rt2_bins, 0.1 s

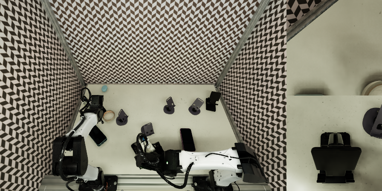R 127 54 152, 56 36 -74, 54 -84 0, 93. L 367 393 135, 48 49 -72, 71 -71 -1, 93. Camera -112 63 905, 63 0 -78, 0 -100 0

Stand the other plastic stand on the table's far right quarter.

0 133 131 122 128 128 128 1 128 128 128 128 128 128 1
